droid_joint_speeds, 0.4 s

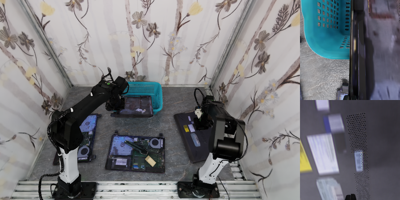R joints -13 101 69 -55 0 -18, 315 -374 71, 3 -2 -100, 8 -100 2, 0. L joints -27 115 108 -71 -8 -29, 397 127 166, 25 6 -97, 2 -100 -6, 5. Camera -131 -60 885, 64 -1 -77, 0 -100 1

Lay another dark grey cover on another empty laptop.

[0.00, 0.00, 0.00, 0.00, 0.00, 0.00, 1.00, 0.00, 0.00, 0.00, 0.00, -0.01, 0.01, 1.00]
